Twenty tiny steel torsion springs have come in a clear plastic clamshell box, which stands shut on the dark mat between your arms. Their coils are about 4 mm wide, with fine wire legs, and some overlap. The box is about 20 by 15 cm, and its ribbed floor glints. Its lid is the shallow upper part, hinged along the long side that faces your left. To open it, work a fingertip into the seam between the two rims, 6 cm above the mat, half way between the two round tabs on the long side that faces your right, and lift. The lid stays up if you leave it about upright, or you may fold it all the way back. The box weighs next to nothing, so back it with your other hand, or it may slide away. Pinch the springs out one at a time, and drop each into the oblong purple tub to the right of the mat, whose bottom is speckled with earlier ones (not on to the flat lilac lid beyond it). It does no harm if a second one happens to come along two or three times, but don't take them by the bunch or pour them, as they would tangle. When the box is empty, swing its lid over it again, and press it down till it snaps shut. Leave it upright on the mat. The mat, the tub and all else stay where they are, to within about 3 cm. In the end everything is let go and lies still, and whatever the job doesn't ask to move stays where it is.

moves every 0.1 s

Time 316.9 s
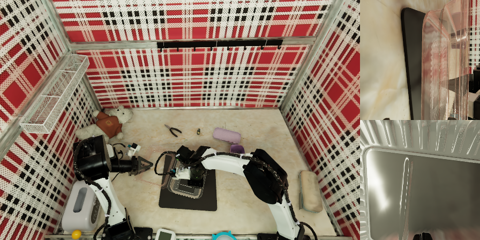C549 R509723349494600503516498599003 L456715367590539518541409492047

R501502500
R502502499
R502502499
R502495499500500499509
R502487499
R501475500
R501463500
R495456505
R490453509
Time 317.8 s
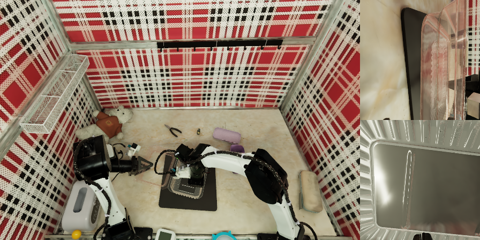C549 R509719349497600501516499599003 L456715367590539518541409492047

R490461508502500503500
R496473504
R500482501
R500484502
R497482504501500503500
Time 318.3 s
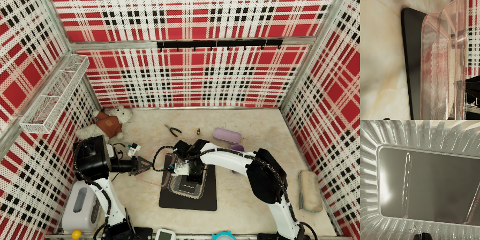C549 R509715349498600501516500599003 L456715367590539518541409492047

R495481505502500504500
R495482504502499504500
R496485502502499504500
R497488501501499503500
R498489501501500503500
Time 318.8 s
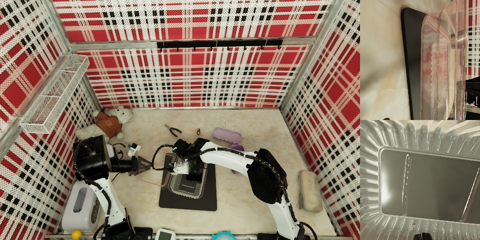C549 R508713350497600501516499599003 L456715367590539518541409492047

R497489501501500503500
R497491501
R498495501
hold
hold
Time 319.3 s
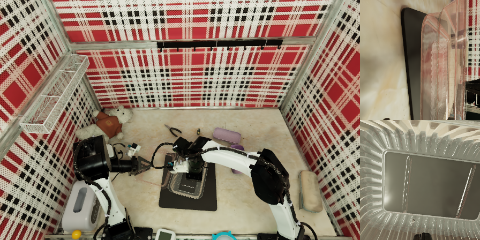C549 R507710350495600502515498599003 L456715367590539518541409492047

R500502500
R500502500
R501502500
R501502500
R501502500
R501502500
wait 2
R504490503500502500500
R508479505501503501500
R521466514501507502500
R531456522502511504500
R537464526502512504500
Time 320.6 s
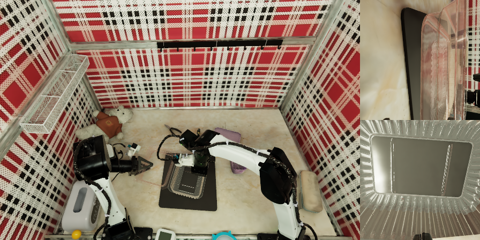C549 R514702355493600504524498597003 L456715367590539518541409492047

R538479526502511503500
R537496521500508502500
R526507510498504500500
R525508512499504501500
R525504517501505503500
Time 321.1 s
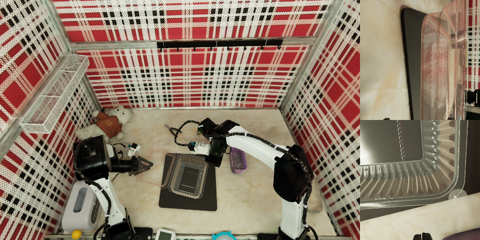C549 R528699362492600505536498593003 L456715367590539518541409492047

R530502521502506504500
R523499519502505503500
R522500519502505503500
R524502519502505503500
R529503521502506503500
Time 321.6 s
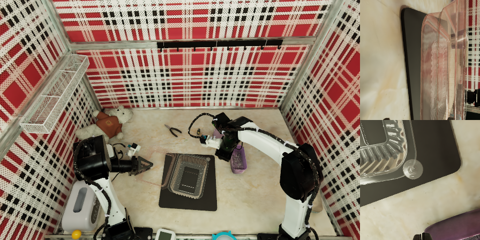C549 R541700370489599508546498589003 L456715367590539518541409492047

R524502517502504503500
R524501518502504503500
R525501519502504503500
R529502521502506504500
R523502517501505503500
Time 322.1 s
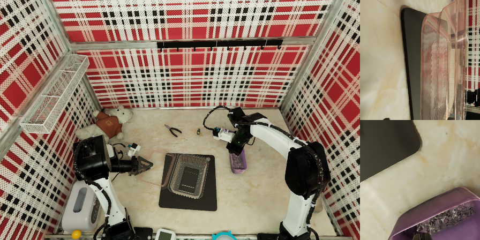C549 R554700378487598511555498583003 L456715367590539518541409492047

R520510515501505503500
R515515512501504503500
R513520511500503503500
R513520512500504502500
R510517511500503502500
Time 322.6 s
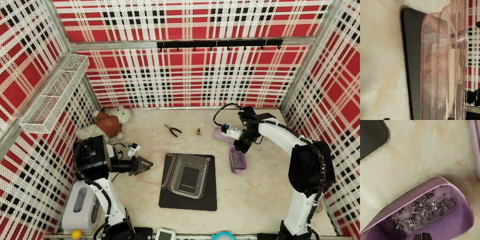C549 R562703383485598515562497579003 L456715367590539518541409492047

R504521507
R500524502
R499526501497500500500
R499526500
R500525501498501500500
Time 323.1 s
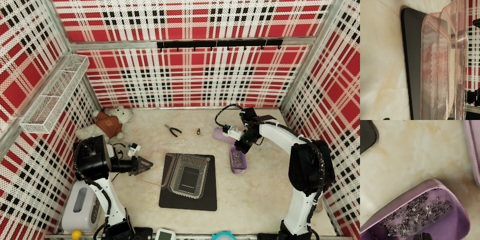C549 R563706384484597517563497578003 L456715367590539518541409492047

R500524500
R501523500497502501500
R500519501497502501514
R500517501497501500513
R499516499497501500507
